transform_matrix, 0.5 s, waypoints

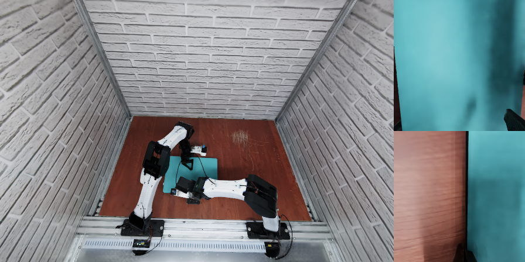R 163 77 14, 20 16 -97, 98 -2 20, 0. L 331 83 57, -42 -29 -86, -90 2 43, 92. Camera -99 65 918, 62 -1 -79, 2 -100 3
right matrix: -0.009 0.979 0.205 0.163 0.986 -0.025 0.164 0.077 0.166 0.203 -0.965 0.014; gripper: 0.000
left matrix: 0.107 -0.901 -0.421 0.331 -0.956 0.024 -0.293 0.083 0.274 0.433 -0.859 0.057; gripper: 0.092

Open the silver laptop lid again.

right matrix: -0.004 0.980 0.200 0.164 0.988 -0.028 0.155 0.077 0.157 0.198 -0.968 0.015
left matrix: 0.244 -0.858 -0.453 0.303 -0.860 0.025 -0.510 0.086 0.449 0.514 -0.731 0.115; gripper: 0.091
